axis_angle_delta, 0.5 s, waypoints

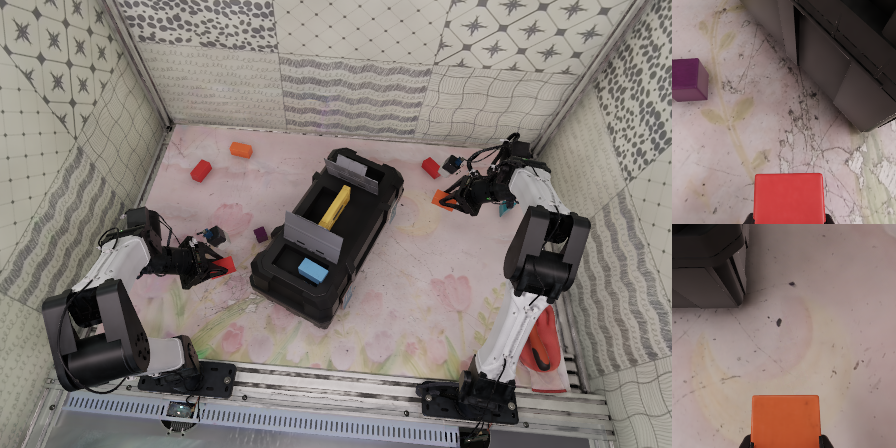R 471 -266 102, 26 63 -73, 91 -40 -3, 29. L 233 274 94, 29 -62 -73, -89 -46 4, 29. Camera -121 -6 934, 51 2 -86, 8 -100 2

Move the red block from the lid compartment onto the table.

right position: 0.1 0.0 -5.2; rotation: 0.34 0.00 0.94 0.8; gripper: 1.7
left position: 0.4 0.4 -4.5; rotation: 0.06 -0.22 0.97 6.4; gripper: 1.7
